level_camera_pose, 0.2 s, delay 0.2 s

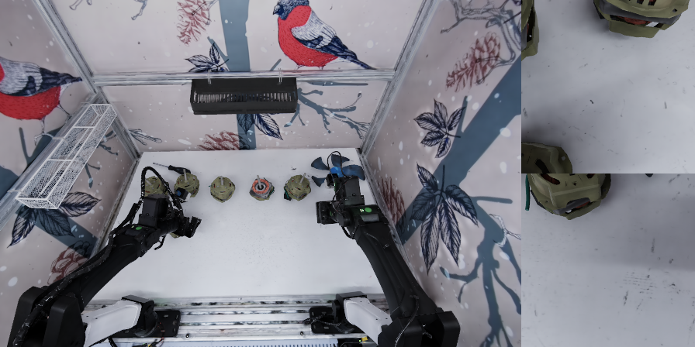R 216 692 415, -6 82 57, 100 0 10, 64. L -271 758 428, 26 73 63, 93 0 -38, 91. Camera 880, -1 77 64, 100 1 0
R554673354494582557600500510064 L432689357526573563593500462091

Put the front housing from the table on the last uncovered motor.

L420695353524575562593500463093
